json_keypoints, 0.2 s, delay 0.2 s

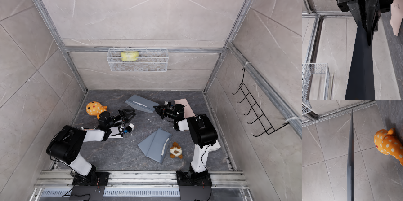R 416 -75 165, 46 89 -2, -27 11 -96, 5. L 348 69 193, 49 -87 -1, -1 0 -100, 29. Camera -141 -40 894, 65 -1 -76, 0 -100 1
{"right": {"points": [360.8, -180.9, 168.0, 419.5, -75.9, 176.9, 413.0, -73.1, 153.4]}, "left": {"points": [288.5, 173.4, 194.2, 347.5, 69.1, 168.8, 348.0, 69.0, 217.9]}}

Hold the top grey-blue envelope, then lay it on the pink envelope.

{"right": {"points": [360.6, -182.7, 190.7, 416.5, -76.3, 199.1, 416.7, -76.7, 179.1]}, "left": {"points": [276.4, 184.6, 220.2, 330.7, 79.0, 189.8, 333.3, 77.9, 240.0]}}
